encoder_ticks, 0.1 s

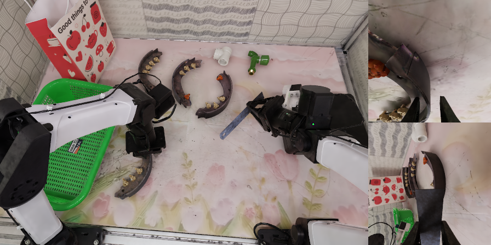R joints 0 80 31 10 -33 56, 350 -211 109, 65 55 -53, -30 -46 -83, 26. L joints -39 110 73 -59 5 -49, 234 90 37, -16 -3 -99, 16 -99 0, 26. Camera -3 -23 711, 45 2 -89, 1 -100 -2
2043,2955,2406,2158,1668,2690,26,1605,3297,2879,1373,2111,1496,26

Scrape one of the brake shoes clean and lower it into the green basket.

2040,2948,2421,2199,1659,2691,0,1605,3297,2879,1373,2111,1496,27
